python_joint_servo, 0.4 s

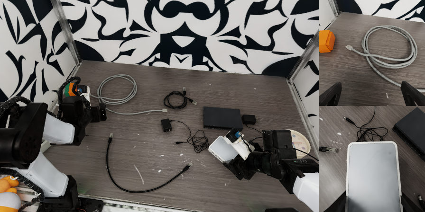R joints 11 50 23 -29 -20 -35, 213 -206 75, 46 43 -78, 76 -64 9, 69. L joints 7 89 22 42 2 -3, 377 346 67, 88 7 -47, 12 -99 7, 91. Camera -130 4 723, 64 8 -77, 13 -99 0
right.servo_j([0.187, 0.866, 0.404, -0.514, -0.357, -0.612])
right.gripper.move(0.069)
left.servo_j([0.130, 1.559, 0.378, 0.729, 0.040, -0.059])
left.gripper.move(0.091)

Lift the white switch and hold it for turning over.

right.servo_j([0.356, 0.805, 0.487, -0.480, -0.143, -0.555])
right.gripper.move(0.055)
